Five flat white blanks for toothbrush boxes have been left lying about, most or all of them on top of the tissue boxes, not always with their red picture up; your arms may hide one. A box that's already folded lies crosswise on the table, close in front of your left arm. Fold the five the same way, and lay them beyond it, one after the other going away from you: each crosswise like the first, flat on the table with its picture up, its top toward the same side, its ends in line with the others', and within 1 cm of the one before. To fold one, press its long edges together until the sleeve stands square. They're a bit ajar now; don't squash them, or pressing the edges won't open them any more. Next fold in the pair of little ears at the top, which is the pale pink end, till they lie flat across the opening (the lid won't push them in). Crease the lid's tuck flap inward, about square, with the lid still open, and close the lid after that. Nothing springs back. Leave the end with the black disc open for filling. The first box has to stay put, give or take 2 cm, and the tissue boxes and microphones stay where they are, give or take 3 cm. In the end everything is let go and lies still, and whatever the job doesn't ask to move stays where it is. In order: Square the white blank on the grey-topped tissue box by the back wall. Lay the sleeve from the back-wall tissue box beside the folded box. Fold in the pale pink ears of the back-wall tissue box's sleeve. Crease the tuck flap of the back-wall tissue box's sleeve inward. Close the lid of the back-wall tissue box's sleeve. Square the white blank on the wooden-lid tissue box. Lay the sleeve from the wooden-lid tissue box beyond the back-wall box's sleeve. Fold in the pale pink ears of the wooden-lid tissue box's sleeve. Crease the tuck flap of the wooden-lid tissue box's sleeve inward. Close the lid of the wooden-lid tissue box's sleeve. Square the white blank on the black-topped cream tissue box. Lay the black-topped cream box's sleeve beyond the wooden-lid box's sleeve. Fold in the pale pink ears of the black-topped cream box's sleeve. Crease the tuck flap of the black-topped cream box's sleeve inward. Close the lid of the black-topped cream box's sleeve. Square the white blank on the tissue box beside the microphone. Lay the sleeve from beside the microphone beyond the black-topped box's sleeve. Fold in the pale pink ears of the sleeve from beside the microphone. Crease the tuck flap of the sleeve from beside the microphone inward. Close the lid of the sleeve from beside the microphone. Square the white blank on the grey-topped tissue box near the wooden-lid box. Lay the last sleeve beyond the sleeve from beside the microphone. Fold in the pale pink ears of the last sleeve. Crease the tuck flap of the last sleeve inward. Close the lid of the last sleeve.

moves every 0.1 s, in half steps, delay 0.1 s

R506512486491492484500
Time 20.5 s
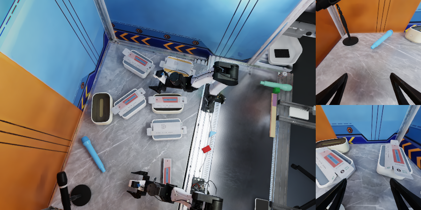C573 R487793381410534528530500596094 L453799232409537519522503597093

R515524473483484470500
R523504450475482457500
R528476431471482452500
R533460407471484446500
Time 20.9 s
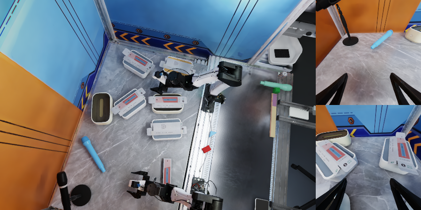C573 R489792377415549520524503597094 L453799232409537519522503597093

R543464385471484438500
R554484373475484430500
R563492375478488427500
R567502374484490425500
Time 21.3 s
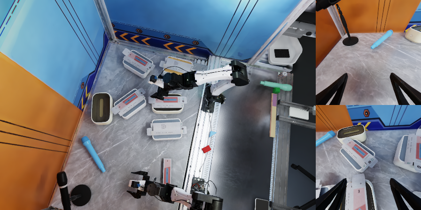C573 R490779353429571499510512599094 L453799232409537519522503597093

R567506376490492426500
R568512378497492426500
R567512380501492427500
R564522385508492427500
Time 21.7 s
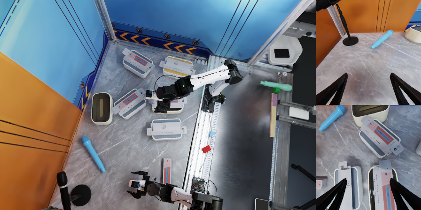C573 R494777329456589490503512599094 L453799232409537519522503597093

R563528388510492428500
R560542405516492433500
R554548423517490437500
R547550453518492447500
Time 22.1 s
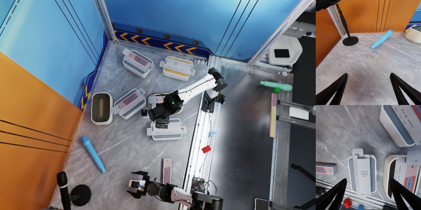C573 R497782312481598492498507600094 L453799232409537519522503597093

R538548472518494455500
R533538490516496468500
R525528499513498475500
R520514504510500485500
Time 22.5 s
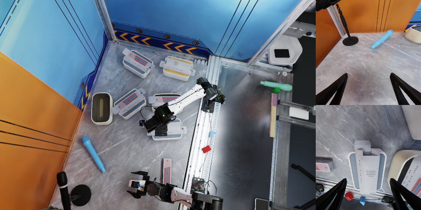C573 R498789307497600498495502600094 L453799232409537519522503597093

R518504505507500488500
R518500505505500490500
R516500504504500493500
R513500502504500493500
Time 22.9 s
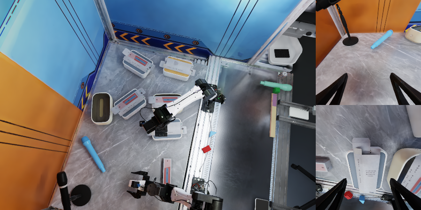C573 R499789308499600499495500600094 L453799232409537519522503597093

R513502502504500493500
R511502501502500493500
R509502502
R507502502
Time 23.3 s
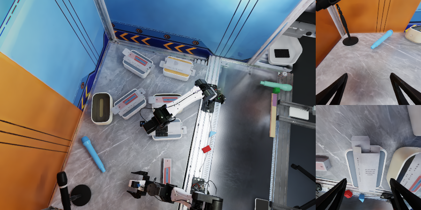C573 R500790308501600501495499600094 L453799232409537519522503597093

hold
hold
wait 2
R498506494502502501500
R499512490505504503500
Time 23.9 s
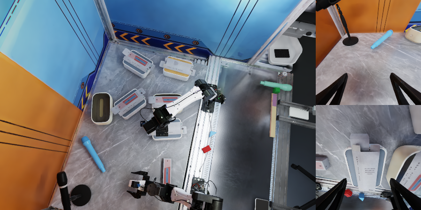C573 R500790308502600501496499600094 L453799232409537519522503597093

R499524488505502503500
R495534489504502505500
R493544496
R492550502503500503500
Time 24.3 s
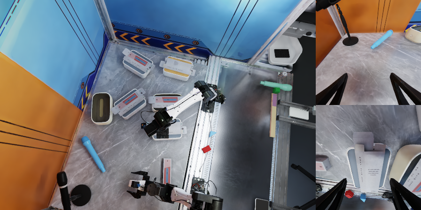C573 R501793306502600502496498600094 L453799232409537519522503597093

R492546502
R490540503
R493536504503500503500
R495530504
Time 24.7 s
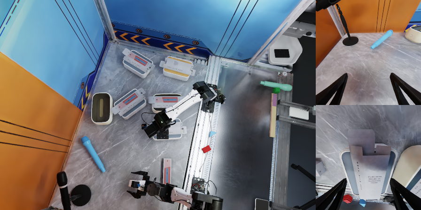C573 R502799306503600502496498600094 L453799232409537519522503597093

R493520504
R495516506
R497514505
R498512507
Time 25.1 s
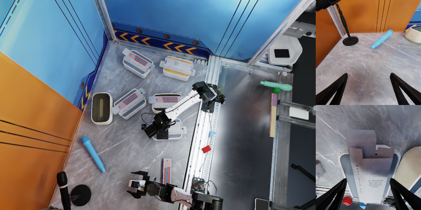C573 R501800305502600502496498600094 L453799232409537519522503597093

R498512507
R497508505
R497506503
R499504502
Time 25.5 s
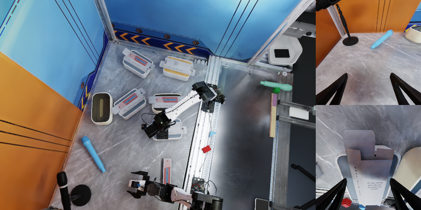C573 R501801306501600503496497600094 L453799232409537519522503597093

hold
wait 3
R501508502
R499516502502500499500
R501518502502500499493
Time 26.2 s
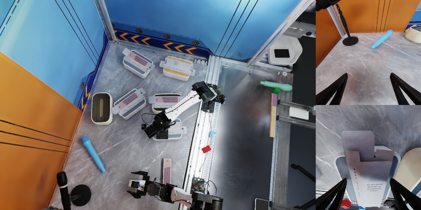C573 R501803306502600504496496600092 L453799232409537519522503597093

R499516498502498499493
R500514500
R501512502
R501512504
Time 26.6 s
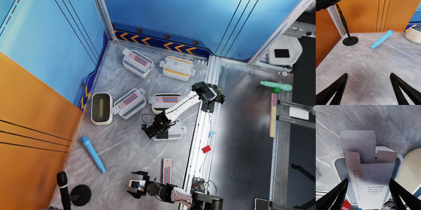C573 R501803306501600504496496600087 L453799232409537519522503597093

R503512503
R503512503
R503512503
R503512503
R503512503
R503512503504500499493
R503512503504500499493
R502512506506500498488
R501512510506502498492
R502510514508502498494
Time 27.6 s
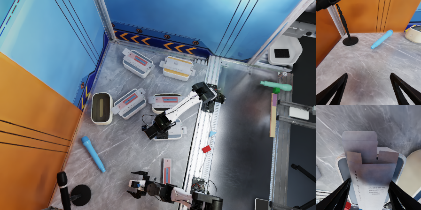C573 R501803304500600503495497600074 L453799232409537519522503597093

R503508518512504497500
R503506518513504496500
R504502520518504497500
R503496518515502495494
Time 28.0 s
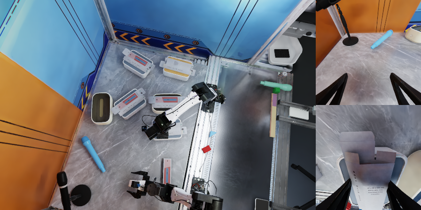C573 R501803304500600504495496600073 L453799232409537519522503597093

R505490515512502497494
R504488513505502496491
R503484512499502496492
R503484512494502495488
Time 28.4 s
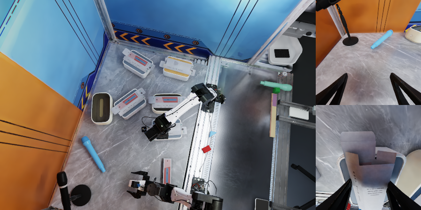C573 R501803304500600506494494600070 L453799232409537519522503597093

R506484507491502497489
R505486511491504497487
R505494515490506495490
R505500517494506493494
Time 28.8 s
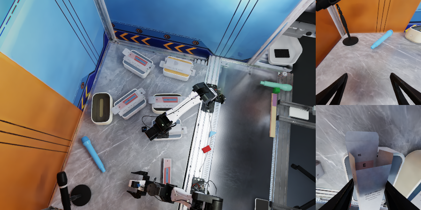C573 R501802305501600504494496600057 L453799232409537519522503597093

R501494512494504495500
R498480499492502502500
R497480497492500502500
R497480497492502502500
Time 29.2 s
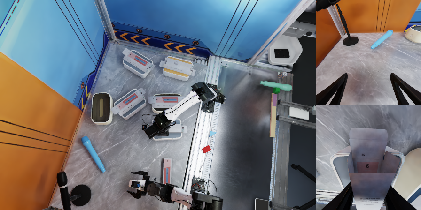C573 R502803306503600504495496600056 L453799232409537519522503597093

R497480497494500502500
R497482497494500502500
R497482497
R497482497
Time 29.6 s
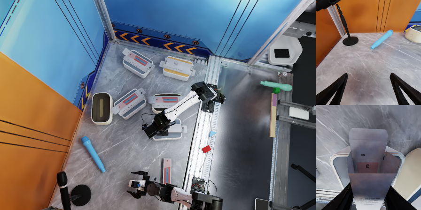C573 R502803306504600503496498600056 L453799232409537519522503597093

R497482497
R497482497
R497484497
R498488499
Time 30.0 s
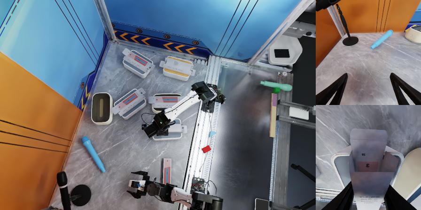C573 R501802306503600502496498600056 L453799232409537519522503597093

R500494500
hold
hold
hold
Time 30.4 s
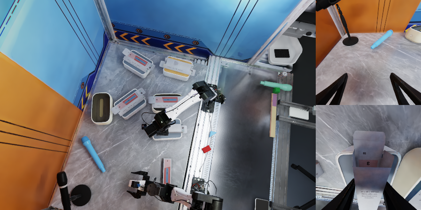C573 R501801306502600501495499600056 L453799232409537519522503597093

R500502500500500500506
R500502500500500500506
hold
hold
hold
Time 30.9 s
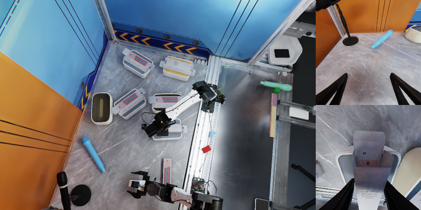C573 R501801306502600501495499600061 L453799232409537519522503597093

hold
R500502500500500500478
R500502500500500500478
R500502500500500500488
R500502500500500500492
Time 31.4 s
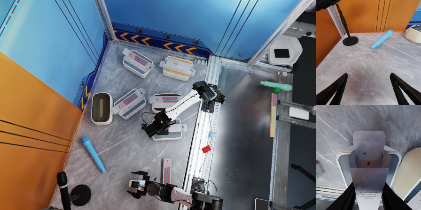C573 R501801306502600501495499600048 L453799232409537519522503597093

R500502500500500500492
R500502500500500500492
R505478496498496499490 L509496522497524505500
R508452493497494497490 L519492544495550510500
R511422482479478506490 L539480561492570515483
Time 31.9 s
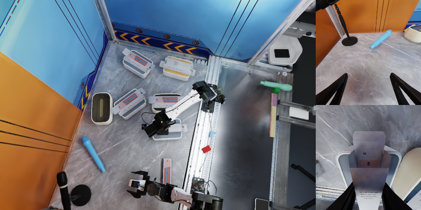C573 R501800306503600501495499600048 L454799234411537526529504596093

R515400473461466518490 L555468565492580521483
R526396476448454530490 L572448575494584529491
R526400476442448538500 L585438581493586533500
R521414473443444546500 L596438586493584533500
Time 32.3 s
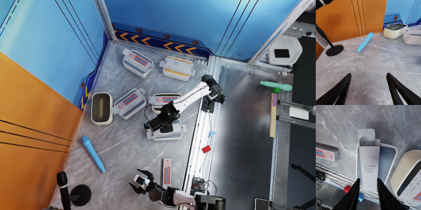C573 R506784305492598479476518595038 L462793242421528555560512579078

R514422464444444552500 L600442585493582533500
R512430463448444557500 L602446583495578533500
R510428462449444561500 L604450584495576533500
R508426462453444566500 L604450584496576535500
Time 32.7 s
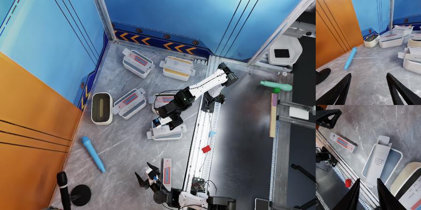C573 R511774304479585453448531580038 L475782253441516579580527554078

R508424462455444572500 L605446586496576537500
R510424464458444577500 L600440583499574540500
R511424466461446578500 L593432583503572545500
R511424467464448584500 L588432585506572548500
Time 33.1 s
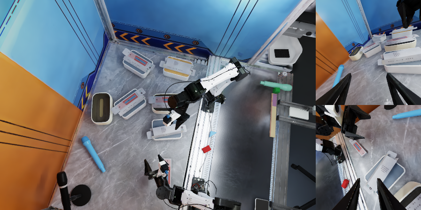C573 R515766302469566431422523558038 L490775267471509595588542522078

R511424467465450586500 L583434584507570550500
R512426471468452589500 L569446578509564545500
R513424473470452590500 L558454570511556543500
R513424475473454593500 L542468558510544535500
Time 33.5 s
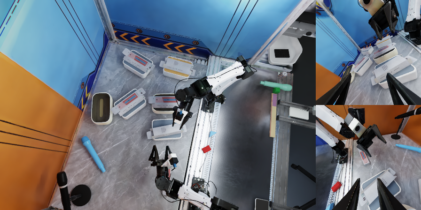C573 R518759300465542416407498538038 L501767280503503600580559496078

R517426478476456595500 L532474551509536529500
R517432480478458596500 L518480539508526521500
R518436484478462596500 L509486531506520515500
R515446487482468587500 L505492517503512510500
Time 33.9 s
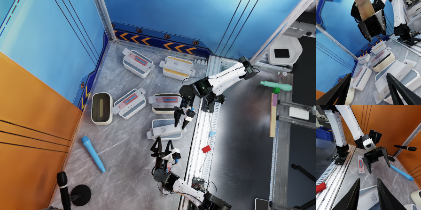C573 R521752297470518406411459520038 L504765287518501598572568486078

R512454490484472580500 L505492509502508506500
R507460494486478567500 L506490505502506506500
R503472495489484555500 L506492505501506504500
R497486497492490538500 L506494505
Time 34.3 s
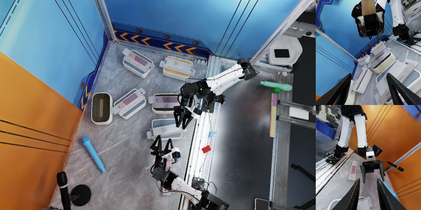C573 R522747297476505403425435515038 L504765288519501598571569486078

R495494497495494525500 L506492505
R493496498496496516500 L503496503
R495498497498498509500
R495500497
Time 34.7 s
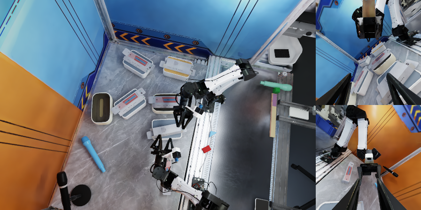C573 R521746297477502403430430515038 L504764288521500598569571485078

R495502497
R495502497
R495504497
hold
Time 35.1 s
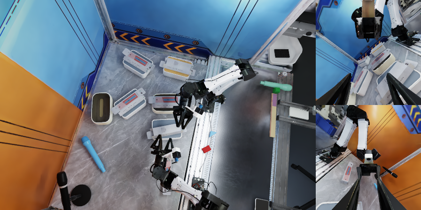C573 R521746297477502403431429515038 L505764288522500598570570484078

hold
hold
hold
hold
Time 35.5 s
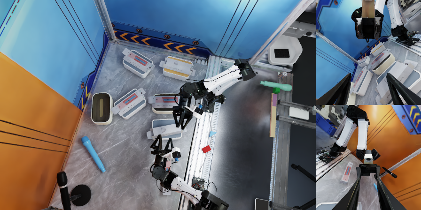C573 R521746297477501403431429515038 L505764288522501598570570484078

hold
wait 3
R494508502500506479500 L490500488499486488516
R488516503503514460500 L481500478498472478516
R485524506505522438524 L477502442499458467509
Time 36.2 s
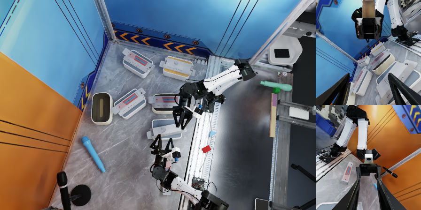C573 R520748297476503403427433516038 L504764288519501598572568485092

R482526510507528425524 L475502409499450463500
R483522511510532420536 L468502393501446462500
R483524511510536416523 L469504395504448463500
R483536513514538414522 L473510416505454467500
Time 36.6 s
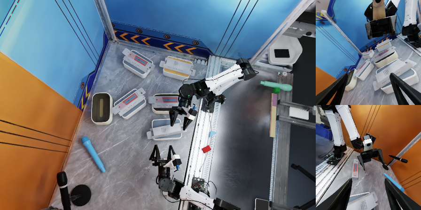C573 R517753298467517407411461525083 L501762273494498600581558506092

R486546515518540413511 L476516434504458472500
R484550517521542415506 L486516460504470478500
R482556518523544414500 L493516475504478484500
R483560522525546415500 L495518485502486487500
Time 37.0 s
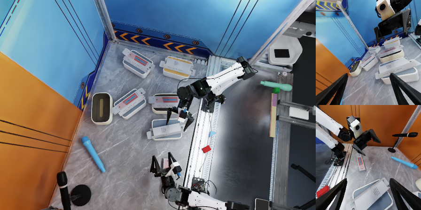C573 R514760300462543418409500542093 L499762266478497597584551521092

R486560523528548419500 L494516487502490491500
R488558524531550422500 L495512489500492494500
R491556526535550427500 L495512491500492494500
R490556528540552430500 L495510491501492496500
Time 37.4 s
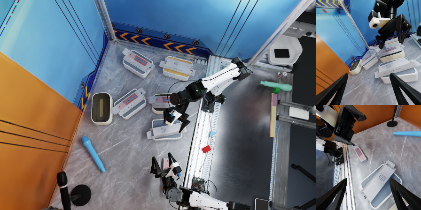C573 R511768301466565432423522560093 L499762266477497597584549521092

R492556529543552433500 L495510491501494496500
R493556531546554436500 L496508493501494498500
R497556532551556441500 L496504495
R499556532555554446500
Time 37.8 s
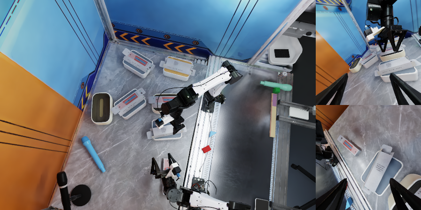C573 R508777303477586455449528581093 L498764265474498597585547524092

R501556531558552449500 L500496500
R503552530556546458500 L502494499
R506548527554540463500 L502496499
R513540523546530472500
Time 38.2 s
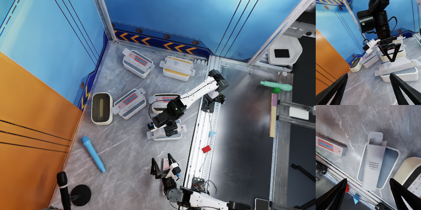C573 R506786303491598482473515595093 L498764264473497596584548525092

R514532519539522478500
R515522516530514483500
R514514511523508487500
R511504509514504492500
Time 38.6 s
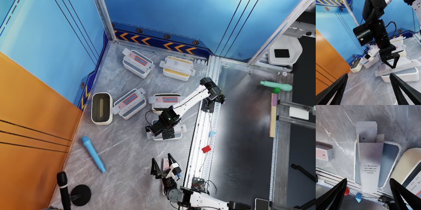C573 R506792303499600496481504598093 L498763264473497596584548525092

R512496511511502495500
R509492510509500495500
R509492510508500498500
R509492508508500498500
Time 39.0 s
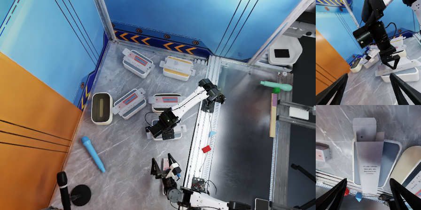C573 R506792303500600498482502598093 L498763264473497596584548525092

R509494508508500498500
R506494507506500498500
R504496505
R504500505
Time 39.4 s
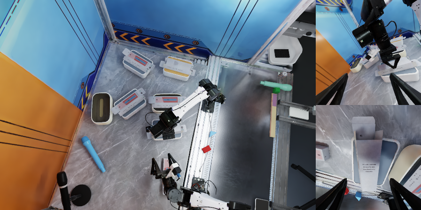C573 R507791304501600500482500598093 L498763264473497596584548525092

hold
hold
hold
hold
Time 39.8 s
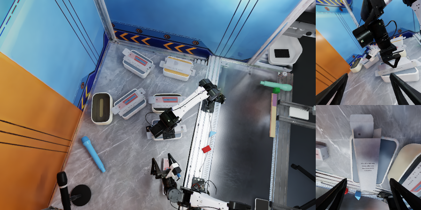C573 R507791305501600501482499598093 L498763264473497596584548525092

R498504501509502502500
R497504503516504506500
R498508499523504506496
R499510498527502507500
R499516496522502504495
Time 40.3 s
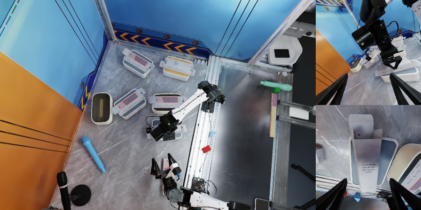C573 R507792303499600510482490598090 L498763264473497596584548525092

R499522498516500504500
R501526502509500502500
R501530502
R501534504502500499494
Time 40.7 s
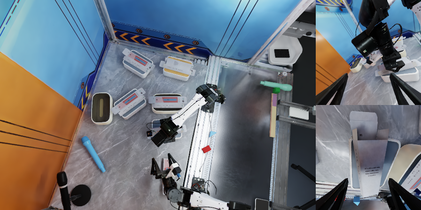C573 R508796302498599516482484597086 L498763264473497596584548525092

R501536504502500499494
R499532502500500500495
R498528501
R499526502500500500494
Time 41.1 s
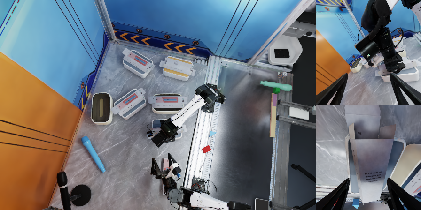C573 R508799302499599516482484597080 L498763264473497596584548525092

R499522502500500500495
R501520502500500500492
R501516502502500499494
R501514504502500499492
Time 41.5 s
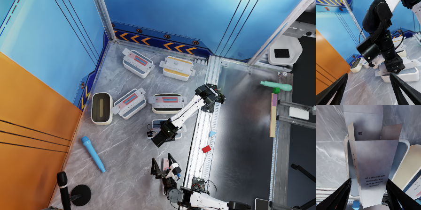C573 R508800302498599516482484597070 L498763264473497596584548525092

R501512504502500499494
R501510504502500499492
R501510504502500499494
R501508504502500499492
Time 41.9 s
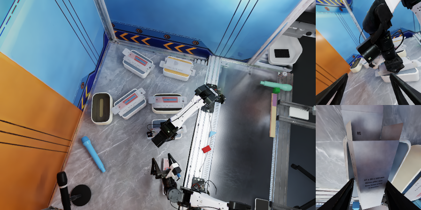C573 R508801302498599516482484597060 L498763264473497596584548525092

R501506504500500500495
R501504504500500500493
R501500504499500498495
R501496502
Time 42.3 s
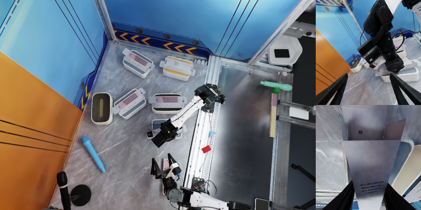C573 R508802302499599516481484597053 L498763264473497596584548525092

R501496502
R501496502
R500496500
R502496499
R502496499
R502496499
R502496499
R502496499
hold
